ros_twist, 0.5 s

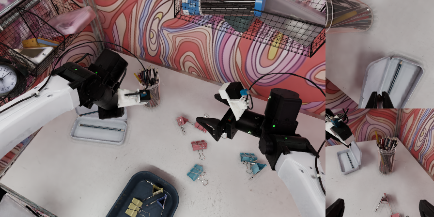R 476 -8 215, 22 92 -32, 97 -24 -2, 93. L 403 264 160, 35 5 -93, -81 -49 -33, 5. Camera 135 -10 722, 48 21 -85, 40 -92 0

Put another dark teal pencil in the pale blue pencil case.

right_twist: {linear: {x: 0.000, y: 0.000, z: 0.000}, angular: {x: 0.00, y: 0.00, z: 0.00}}
right_gripper: {position: 0.094}
left_twist: {linear: {x: -0.036, y: 0.006, z: -0.067}, angular: {x: 0.15, y: 0.18, z: -0.16}}
left_gripper: {position: 0.000}
